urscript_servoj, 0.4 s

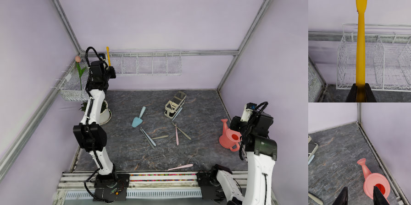R joints -20 46 66 -55 1 0, 230 -394 301, 75 -30 -58, -37 -93 0, 36. L joints 3 108 113 -18 2 0, 578 334 391, 97 2 -23, 2 -100 1, 12. Camera -114 54 884, 63 -1 -78, -1 -100 0
servoj([-0.3572, 0.8059, 1.1541, -0.9681, 0.0203, -0.0052]) # right
rq_move(154) # right
servoj([0.0602, 1.8826, 1.9765, -0.3119, 0.0377, -0.0070]) # left
rq_move(223) # left

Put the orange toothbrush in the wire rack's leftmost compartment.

rq_move(156) # right
servoj([0.0702, 1.9181, 2.0035, -0.2872, 0.0656, 0.0073]) # left
rq_move(234) # left
